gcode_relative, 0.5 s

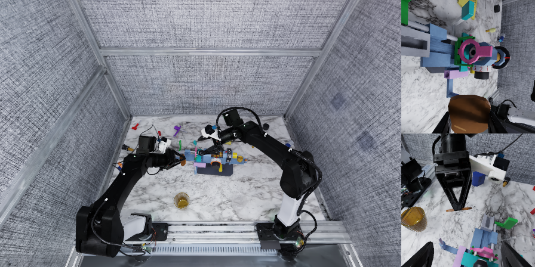R 310 47 245, -17 90 -40, 97 22 8, 71. L 270 150 185, 31 -77 -55, 2 -57 82, 39. Camera -132 55 878, 63 0 -78, 0 -100 0

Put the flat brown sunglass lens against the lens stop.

T1 G91 G1 X0.2 Y0.1 Z0.2 A-0.1 B-0.1 C-0.1 S71.2
T2 G91 G1 X8.5 Y-19.5 Z8.4 A-4.9 B3.0 C-2.5 S25.5
